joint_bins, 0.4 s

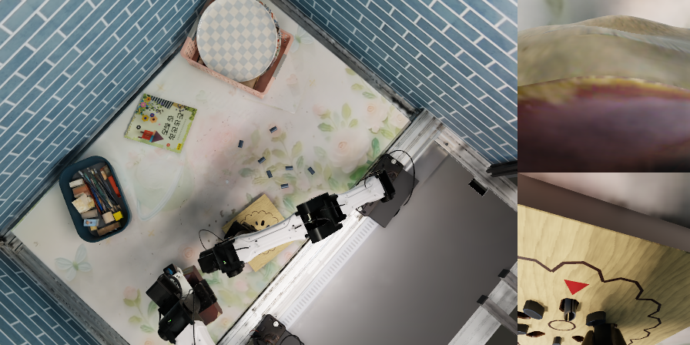R joints 61 141 123 -88 10 -33, 228 37 43, 1 -33 -94, 100 7 -1, 12. L joints -6 84 59 -65 0 13, 238 280 99, -1 1 -100, -33 -94 0, 74. Camera 239 -26 1283, 6 -7 -100, -80 -60 0

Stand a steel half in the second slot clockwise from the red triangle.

129 128 128 128 128 127 64 128 128 128 128 128 128 92
